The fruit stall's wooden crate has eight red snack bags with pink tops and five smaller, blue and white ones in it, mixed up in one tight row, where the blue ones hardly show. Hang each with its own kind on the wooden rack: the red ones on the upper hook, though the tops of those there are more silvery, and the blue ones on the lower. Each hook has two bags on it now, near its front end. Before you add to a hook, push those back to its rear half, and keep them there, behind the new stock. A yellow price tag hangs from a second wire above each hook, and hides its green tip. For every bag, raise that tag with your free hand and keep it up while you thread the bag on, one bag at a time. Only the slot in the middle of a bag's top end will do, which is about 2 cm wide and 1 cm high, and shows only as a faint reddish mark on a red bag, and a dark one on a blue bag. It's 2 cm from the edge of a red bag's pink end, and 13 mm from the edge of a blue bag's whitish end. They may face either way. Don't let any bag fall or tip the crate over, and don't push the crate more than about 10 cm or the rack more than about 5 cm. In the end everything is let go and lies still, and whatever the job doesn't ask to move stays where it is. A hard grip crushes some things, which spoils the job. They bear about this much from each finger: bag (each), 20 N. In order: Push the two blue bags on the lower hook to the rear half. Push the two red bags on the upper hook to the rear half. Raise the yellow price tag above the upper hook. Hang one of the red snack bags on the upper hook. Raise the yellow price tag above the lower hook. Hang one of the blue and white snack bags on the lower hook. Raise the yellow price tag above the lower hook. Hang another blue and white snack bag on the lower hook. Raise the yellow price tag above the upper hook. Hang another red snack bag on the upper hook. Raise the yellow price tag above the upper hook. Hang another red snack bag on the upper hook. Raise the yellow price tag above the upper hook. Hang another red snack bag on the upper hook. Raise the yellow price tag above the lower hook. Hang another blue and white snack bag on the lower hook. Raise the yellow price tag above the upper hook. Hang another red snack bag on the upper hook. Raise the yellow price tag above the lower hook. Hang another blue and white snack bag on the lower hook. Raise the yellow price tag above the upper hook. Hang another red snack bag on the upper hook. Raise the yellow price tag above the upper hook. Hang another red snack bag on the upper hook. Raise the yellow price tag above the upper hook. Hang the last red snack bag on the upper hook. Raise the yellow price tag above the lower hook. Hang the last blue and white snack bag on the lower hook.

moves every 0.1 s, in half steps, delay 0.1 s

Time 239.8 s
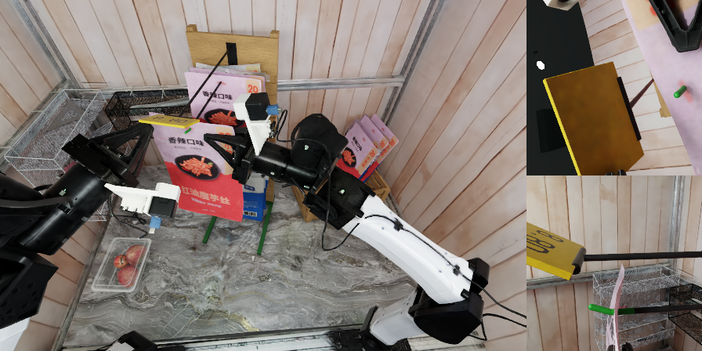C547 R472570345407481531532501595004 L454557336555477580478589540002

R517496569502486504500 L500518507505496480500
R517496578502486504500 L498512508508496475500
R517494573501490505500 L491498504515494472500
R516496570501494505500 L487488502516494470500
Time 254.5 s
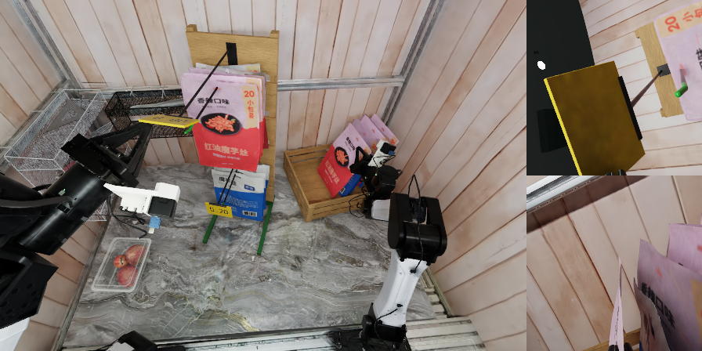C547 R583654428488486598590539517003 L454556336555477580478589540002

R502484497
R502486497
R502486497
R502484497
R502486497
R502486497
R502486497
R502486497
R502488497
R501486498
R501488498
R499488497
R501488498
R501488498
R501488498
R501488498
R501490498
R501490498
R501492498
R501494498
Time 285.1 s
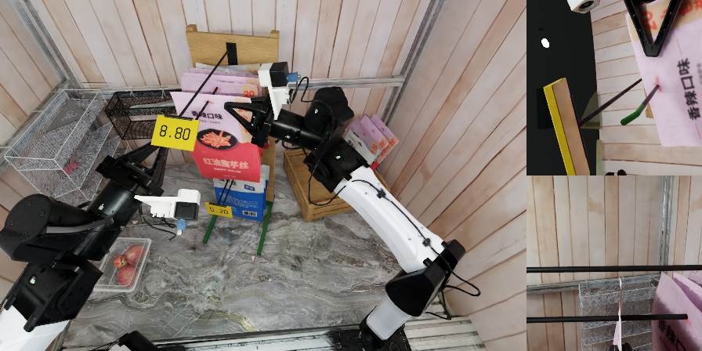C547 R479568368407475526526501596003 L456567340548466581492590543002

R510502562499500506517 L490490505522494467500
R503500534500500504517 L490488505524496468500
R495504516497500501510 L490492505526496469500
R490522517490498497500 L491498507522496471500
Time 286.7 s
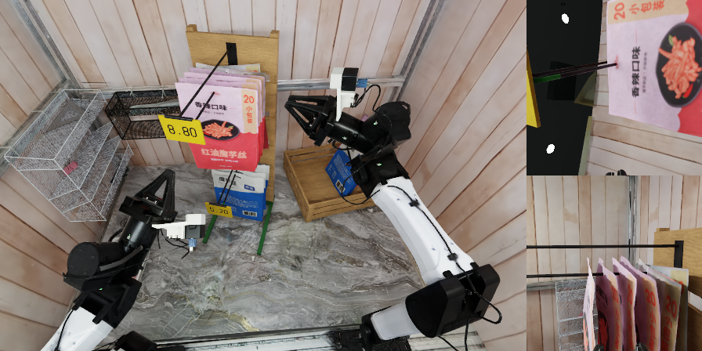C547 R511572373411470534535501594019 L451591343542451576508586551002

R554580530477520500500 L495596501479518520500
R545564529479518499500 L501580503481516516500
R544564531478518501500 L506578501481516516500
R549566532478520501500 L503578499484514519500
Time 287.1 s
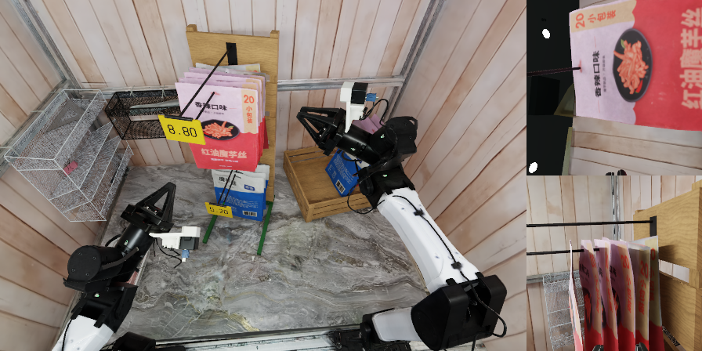C547 R518579375414471541542505591019 L448603344550461578502590544002

R560578536476524502500 L495594504482510522500
R548564533478520501500 L498576503485508517500
R548566533479522504500 L501572503487512518500
R552570534479522504500 L501572503489514522500
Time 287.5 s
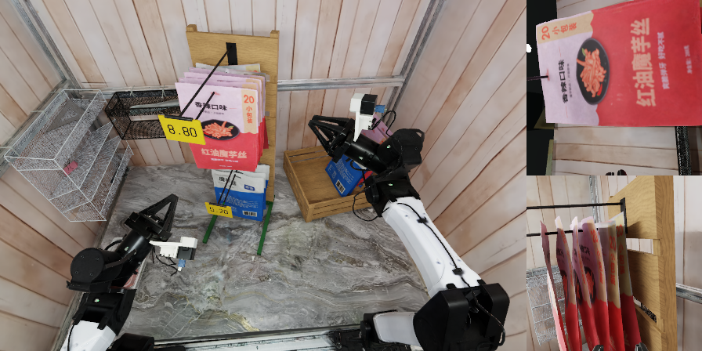C547 R526587378418473551550510586019 L447614344556471578496593537002

R565582536476526504500 L495588509487514525500
R549564532479522504500 L501568505490512520500
R547564530479522504500 L509560508494518517500
R553568529479522504500 L512552512498524515500
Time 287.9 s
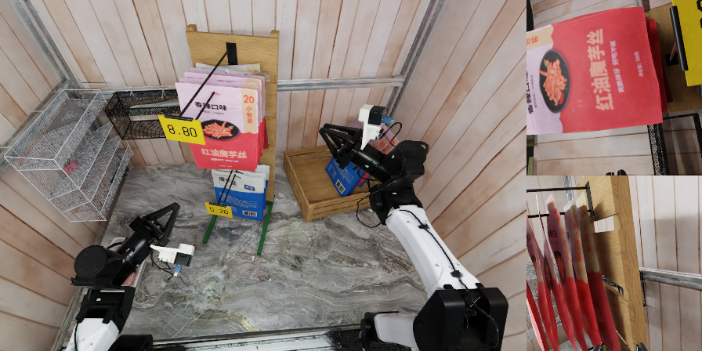C547 R534596381424475560558515580019 L445626346562482577488594531002

R565582532477526503500 L509562520498526515500
R551570531479522504500 L510546511500522512500
R550570530479520504500 L514534504504526512500
R554572530480522502500 L514528504508530514500
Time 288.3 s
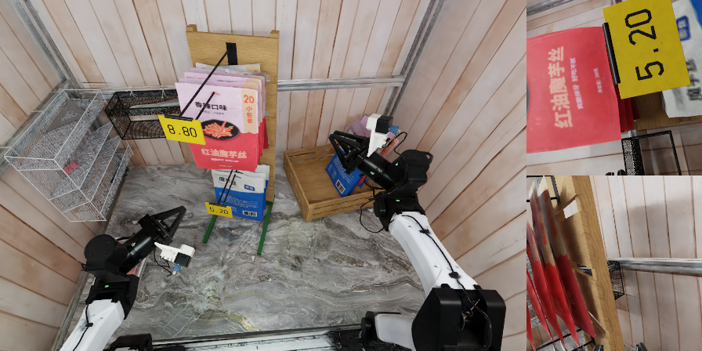C547 R542603384430478568565519573019 L445636351569490572487596526002

R567584533477526503500 L513536513508532514500
R553572529479522504500 L511526509507526511500
R549574527479522504500 L513522510509526512500
R555576528479522504500 L512512507513528513500
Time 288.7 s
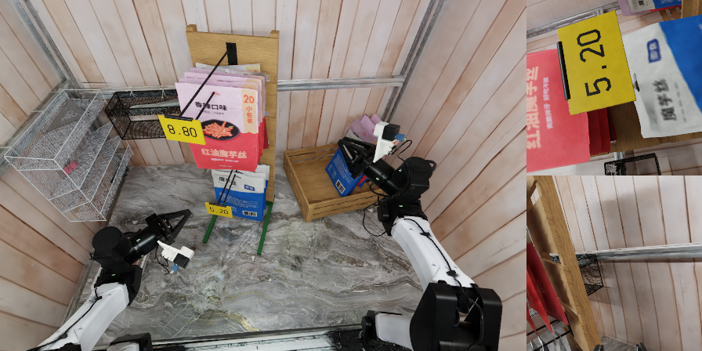C547 R549610386437480575572523566019 L446644354577495563486596525002

R568592534477526503500 L510524518512532514500
R554580530479522504500 L508520514508524510500
R552586534477522503500 L508504502509516508500
R557590534477522503500 L506488494511510504500
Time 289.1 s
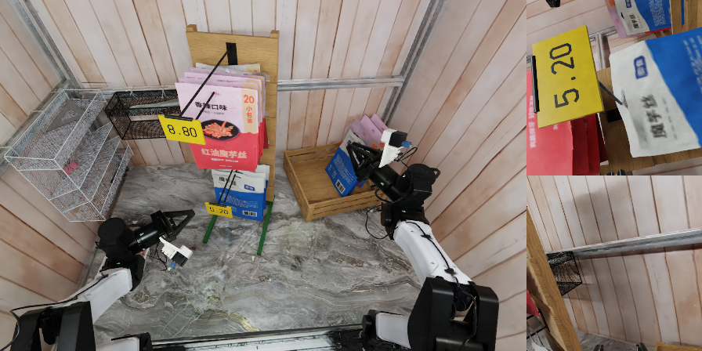C547 R557616389445483582577526558019 L447649357585498553485595527002

R571602538475526503500 L503486495510506503500
R556590531477522503500 L501488498506504501500
R554590530477522503500 L499490502
R557590529478522501500 L499494502
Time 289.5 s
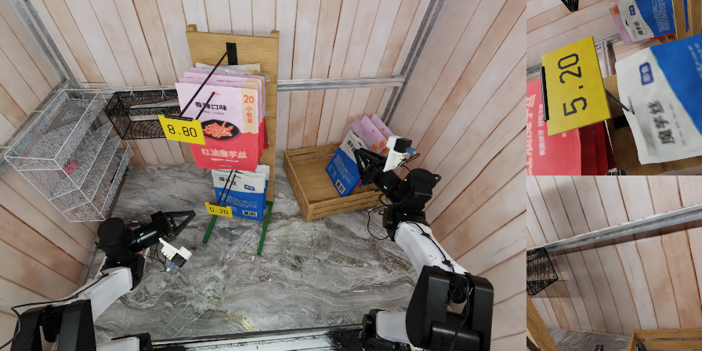C547 R566625392454487588582531548019 L448648356587497550485594532002

R571602533477526500500 L499498502
R556592527478522501500
R553594525480522502500
R553594525483522501500
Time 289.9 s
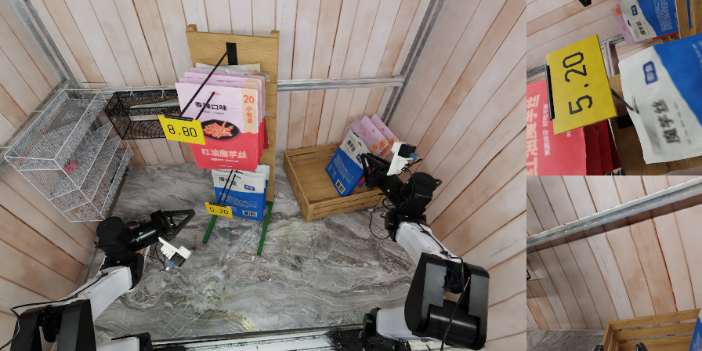C547 R573632395462491592586534539019 L448647356587496549485593533002

R562602528483524501500
R561614530483524501500
R555610528487524502500
R546600525492520502500
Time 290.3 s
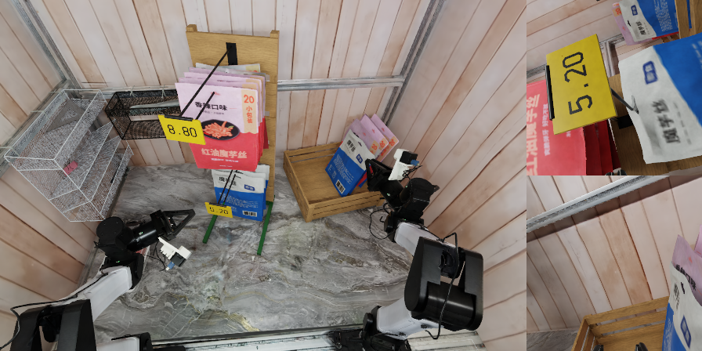C547 R581643399471494596589536529019 L448647356587496549485593533002

R541586525495518501500
R536570522497516501500
R532560521497514501500
R526554518496512502500
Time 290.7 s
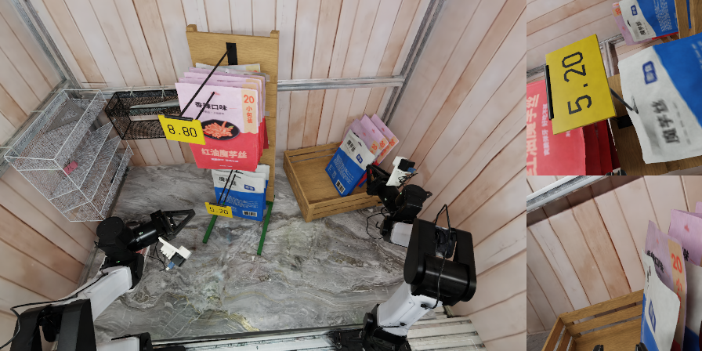C547 R586653403478493597590536523019 L448648356587496550485593533002

R524544519493508503500
R521536520492506502500
R519528523492506502500
R518528525492506502500
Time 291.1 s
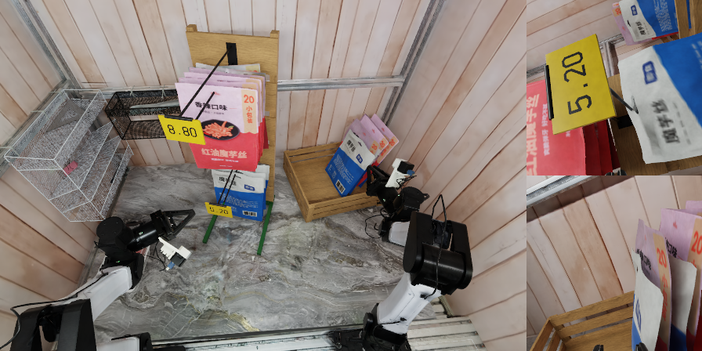C547 R588655405480491598591535522019 L448648356587496550485593533002

R518534525489504503500
R517538526488504504500
R515540521486504503500
R512540514486504503500
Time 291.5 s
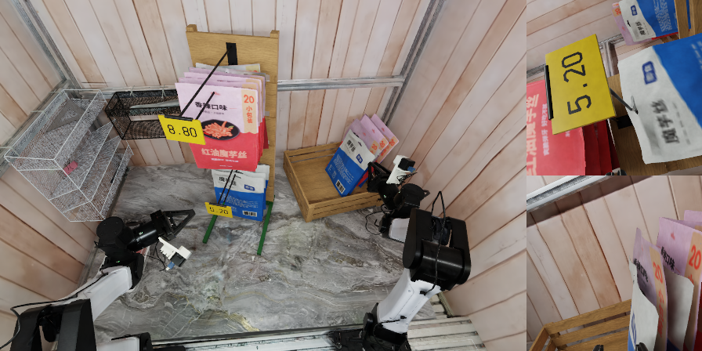C547 R589654408480489597591534522019 L448648356587497550485593532002

R510542511485504505500
R511542509485504505500
R511542509485504505500
R511542509485504505500
R509540508486504503500
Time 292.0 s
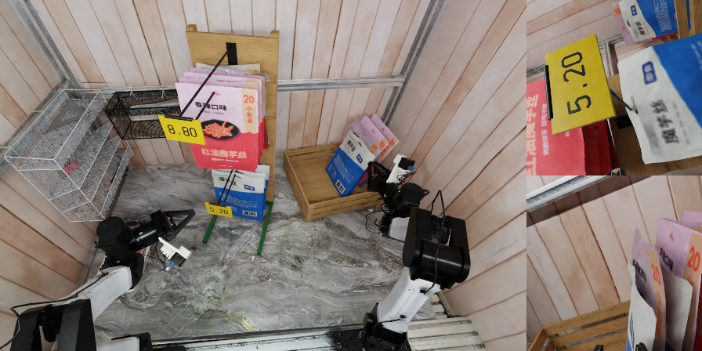C547 R590655408480490598591535522019 L448648356587497550485593532002

R508530507489504503500
R505516503495502501500
R502504501
hold
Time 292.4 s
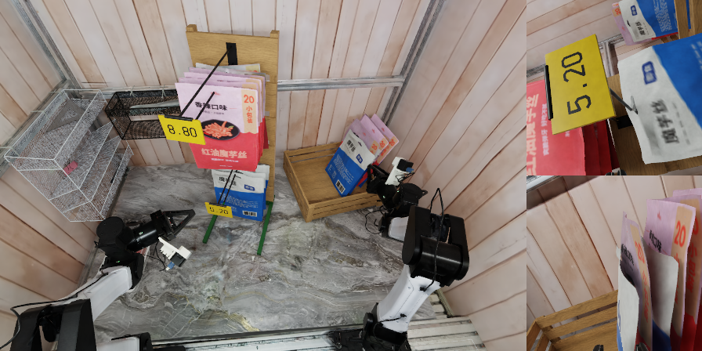C547 R591659409482495598591538518019 L448648356587497550485593532002

hold
hold
R501498505 L516498512
R502500513 L531496523
R504500516 L542494535
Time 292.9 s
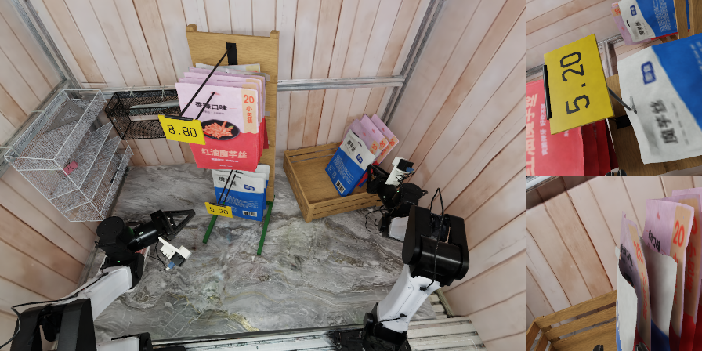C547 R591659410482495598591538518019 L448648357587497549486594531002

R505502519 L547488538
R505502519 L542488539503494502500
R505502519501500498500 L540490538505494503500
R505504519 L536492533503494502500
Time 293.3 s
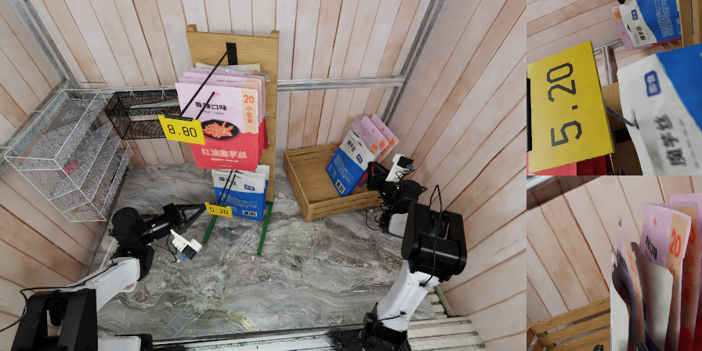C547 R592659413482494598591537519019 L455647361588497548486594531002

R505506519501498498500 L534494532503494502500
R505504519 L517492503504494500500
R505502519503498499500 L503488476504496500500
R494500510 L493486454505496499500
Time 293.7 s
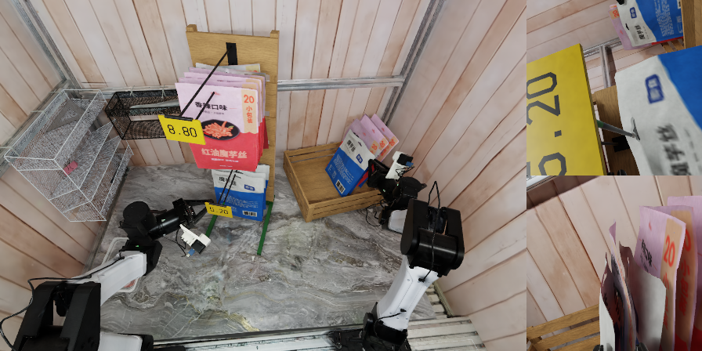C547 R594659416482493598591537519019 L460648364587498549485594530002

R482498503501496498500 L491482441507498500500
R473494498501494498500 L491476441
R472492497503494499500 L490474447
R465492507501496503500 L493478456503496499500
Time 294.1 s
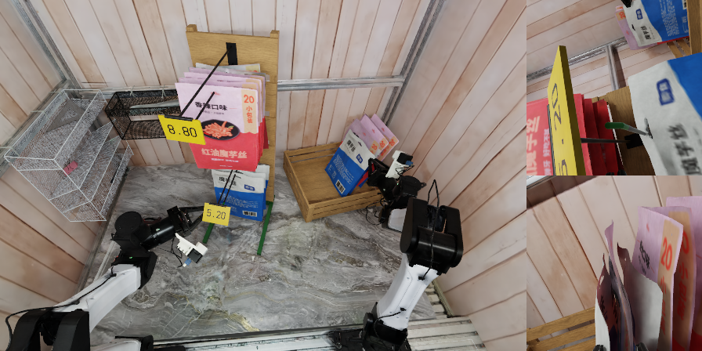C547 R594660417482493598591537519019 L458644356586496550485593533002

R462494517499498506500 L496484465501492498500
R465496528497500510500 L498494476500490500500
R473498533496502511500 L499496486500488500500
R482504531493504512500 L498496492500486500500
